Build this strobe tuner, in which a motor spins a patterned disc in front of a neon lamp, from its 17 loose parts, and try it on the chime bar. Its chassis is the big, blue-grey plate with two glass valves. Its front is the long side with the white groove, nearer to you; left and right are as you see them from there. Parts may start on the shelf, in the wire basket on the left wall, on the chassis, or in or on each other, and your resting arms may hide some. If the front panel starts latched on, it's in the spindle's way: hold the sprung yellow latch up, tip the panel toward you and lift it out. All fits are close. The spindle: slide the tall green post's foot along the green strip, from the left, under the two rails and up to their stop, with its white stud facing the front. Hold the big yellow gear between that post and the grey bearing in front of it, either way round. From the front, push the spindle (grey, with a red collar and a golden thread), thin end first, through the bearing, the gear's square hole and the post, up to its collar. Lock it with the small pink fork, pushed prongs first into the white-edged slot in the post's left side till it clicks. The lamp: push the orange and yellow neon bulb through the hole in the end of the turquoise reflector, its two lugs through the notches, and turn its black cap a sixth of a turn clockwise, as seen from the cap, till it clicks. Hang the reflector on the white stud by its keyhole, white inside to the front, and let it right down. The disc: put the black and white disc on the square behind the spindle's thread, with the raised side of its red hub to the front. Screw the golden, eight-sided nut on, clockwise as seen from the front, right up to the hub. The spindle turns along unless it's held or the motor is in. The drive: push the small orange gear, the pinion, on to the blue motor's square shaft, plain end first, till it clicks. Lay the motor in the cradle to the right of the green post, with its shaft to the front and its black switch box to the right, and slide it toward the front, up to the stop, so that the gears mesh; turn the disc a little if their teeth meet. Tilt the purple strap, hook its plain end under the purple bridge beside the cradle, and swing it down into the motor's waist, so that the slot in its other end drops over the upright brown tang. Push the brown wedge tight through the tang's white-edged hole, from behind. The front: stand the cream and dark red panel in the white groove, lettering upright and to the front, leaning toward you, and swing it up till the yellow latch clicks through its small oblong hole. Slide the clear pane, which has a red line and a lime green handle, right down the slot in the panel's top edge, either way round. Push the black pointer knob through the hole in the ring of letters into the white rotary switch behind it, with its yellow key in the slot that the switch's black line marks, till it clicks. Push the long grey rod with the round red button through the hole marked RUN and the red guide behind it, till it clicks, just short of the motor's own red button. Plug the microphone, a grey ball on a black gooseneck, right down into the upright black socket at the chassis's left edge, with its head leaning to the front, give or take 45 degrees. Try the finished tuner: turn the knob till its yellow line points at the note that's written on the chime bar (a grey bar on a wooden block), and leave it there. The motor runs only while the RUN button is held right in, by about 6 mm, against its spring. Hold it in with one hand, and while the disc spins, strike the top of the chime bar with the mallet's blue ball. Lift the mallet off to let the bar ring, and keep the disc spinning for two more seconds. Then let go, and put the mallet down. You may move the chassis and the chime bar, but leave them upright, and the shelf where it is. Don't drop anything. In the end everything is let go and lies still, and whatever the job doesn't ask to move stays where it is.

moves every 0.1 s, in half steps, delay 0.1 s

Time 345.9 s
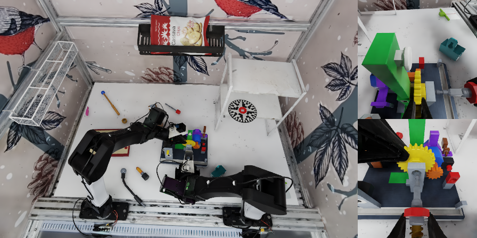C558 R512715329508551586600500491027 L509709350586550492491499400008

hold
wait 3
R498500502500498500490
R494500506 L504498500
R493500512500496500490 L504498500
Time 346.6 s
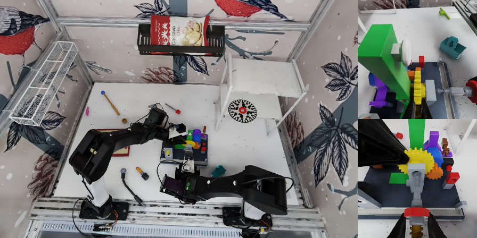C558 R512715329508551586600500491027 L509710350586550492491499400008

R493498520 L504498500
R495498526 L502496500
R494498530500496502490 L502496502
R494498532
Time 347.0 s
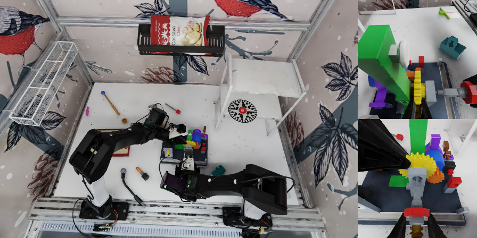C558 R512715332508551586600499491027 L510710350586550492490500400008

R496498532
R494498530500498504490
R493496526502500504490
R495498524
